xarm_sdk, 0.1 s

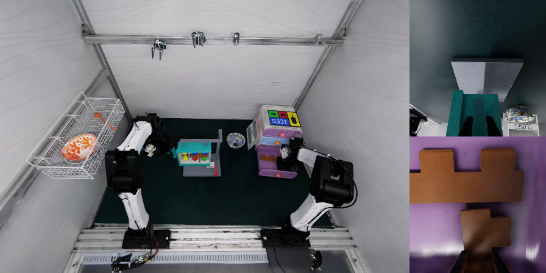R 345 -389 28, 25 -3 -97, -12 -99 0, 25. L 364 228 145, -1 -42 -91, 100 0 -2, 10. Camera -125 64 865, 64 -2 -76, -1 -100 1
right.set_servo_cartesian([345.5, -388.7, 28.1, -179.9, -14.5, -7.1])
right.set_gripper_position(243)
left.set_servo_cartesian([363.8, 227.7, 144.6, -178.9, 25.1, 90.5])
left.set_gripper_position(96)

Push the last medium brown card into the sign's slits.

right.set_servo_cartesian([352.5, -393.9, 69.3, -180.1, -17.5, -7.6])
right.set_gripper_position(190)
left.set_servo_cartesian([363.6, 227.7, 144.6, -178.9, 25.1, 90.6])
left.set_gripper_position(0)
